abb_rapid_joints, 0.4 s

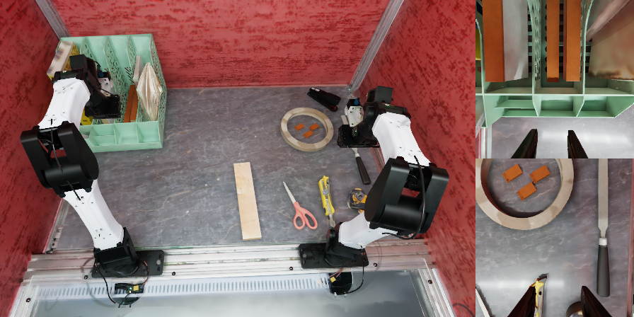R joints -17 85 68 -52 -7 -15, 325 -386 152, 36 -1 -93, -1 -100 0, 40. L joints 12 113 103 -58 4 7, 455 387 166, 37 2 -93, 5 -100 0, 27. Camera -164 -1 848, 53 -3 -85, -4 -100 1
T_ROB_R: MoveAbsJ [-16.8,85.4,67.6,-51.5,-6.8,-14.7], vmax, fine, tool0;
T_ROB_R: g_MoveTo 39.6;
T_ROB_L: MoveAbsJ [12.0,112.7,102.8,-58.5,4.1,7.4], vmax, fine, tool0;
T_ROB_L: g_MoveTo 26.9;

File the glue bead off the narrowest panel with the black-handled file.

T_ROB_R: g_MoveTo 39.9;
T_ROB_L: MoveAbsJ [13.1,107.1,93.5,-55.0,4.6,8.7], vmax, fine, tool0;
